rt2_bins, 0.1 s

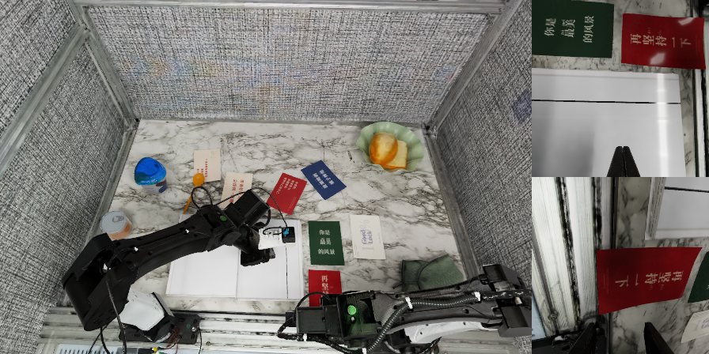R 34 -130 84, 26 1 -96, 96 4 26, 38. L 174 23 107, -3 -55 -84, -100 -5 6, 0. Camera -132 24 933, 56 2 -83, 4 -100 0

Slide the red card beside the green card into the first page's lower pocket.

0 128 128 127 128 128 128 145 128 123 126 128 128 127 255
